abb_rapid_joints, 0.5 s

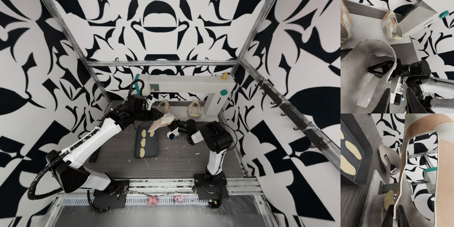R joints 19 110 35 73 -46 -78, 358 -52 139, 42 91 -4, 22 -6 97, 5. L joints -35 89 87 -33 20 -36, 323 -12 293, 37 -73 -57, -35 -68 64, 21. Camera -71 -41 802, 62 -5 -78, -7 -100 1
T_ROB_R: MoveAbsJ [19.4,110.0,35.0,72.8,-45.9,-77.8], vmax, fine, tool0;
T_ROB_R: g_MoveTo 4.6;
T_ROB_L: MoveAbsJ [-35.3,89.1,87.0,-33.1,20.5,-35.5], vmax, fine, tool0;
T_ROB_L: g_MoveTo 21.3;

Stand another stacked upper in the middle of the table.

T_ROB_R: MoveAbsJ [22.0,99.1,30.1,60.5,-35.6,-53.7], vmax, fine, tool0;
T_ROB_R: g_MoveTo 0.0;
T_ROB_L: MoveAbsJ [-35.3,88.7,86.9,-33.0,20.4,-35.6], vmax, fine, tool0;
T_ROB_L: g_MoveTo 21.1;
